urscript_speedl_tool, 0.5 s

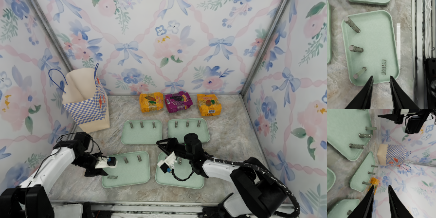R -41 726 386, -87 25 42, -25 -97 5, 30. L -301 790 288, 43 90 -1, -2 0 -100, 35. Camera 878, -3 76 64, 100 3 0

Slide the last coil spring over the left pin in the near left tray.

speedl(in_tool([-0.001, -0.001, 0.000, 0.00, 0.00, 0.00]), a=5) # right
rq_move(170) # right
speedl(in_tool([-0.012, 0.001, 0.022, -0.04, -0.01, 0.06]), a=5) # left
rq_move(156) # left
